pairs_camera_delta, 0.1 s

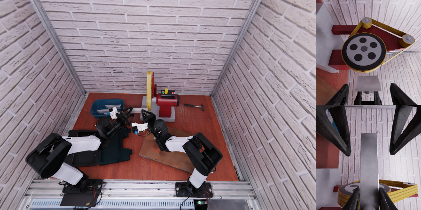R -88 48 834, -56 -65 52, 3 -64 -77, 27. L -161 45 831, 62 -59 51, 2 -64 -77, 62. Camera 887, 3 -65 -76

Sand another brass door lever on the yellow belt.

R: grip=-27 | L: position x=-1 y=+0 z=+5 rotation rx=+0.0 ry=-0.6 rz=-0.1 grip=-6
